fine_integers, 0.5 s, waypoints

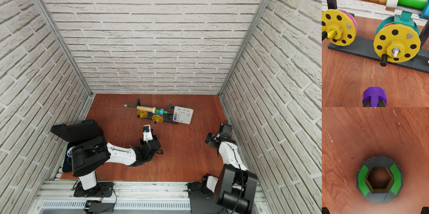R 252 -409 72, 41 -23 -88, -49 -87 0, 92. L 302 5 108, 95 -6 -31, -1 -99 17, 7. Camera -112 -58 881, 63 0 -78, 1 -100 0
25184,-40870,7202,28389,-7359,7082,9233,30216,519,10832,24272,1373,17611,662

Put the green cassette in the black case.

25213,-40849,7215,28403,-7354,7094,9294,31641,-1953,11232,21142,-2256,20952,0
